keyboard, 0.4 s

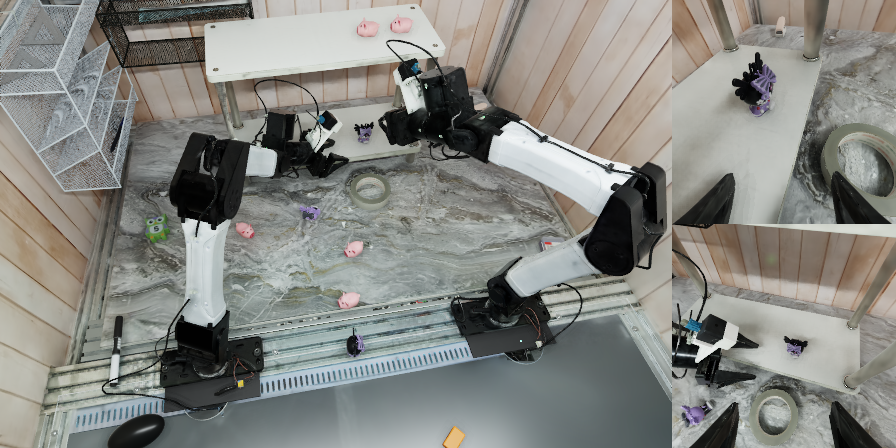R 129 567 677, -41 50 76, 89 2 46, 64. L 7 739 749, 80 40 45, 48 4 -88, 67. Camera 831, 0 81 58, 100 0 0

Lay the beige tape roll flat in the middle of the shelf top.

R> a46 f103 s18 k3 e6 j2 x11 L> a64 r12 s76 k2 q6 j4
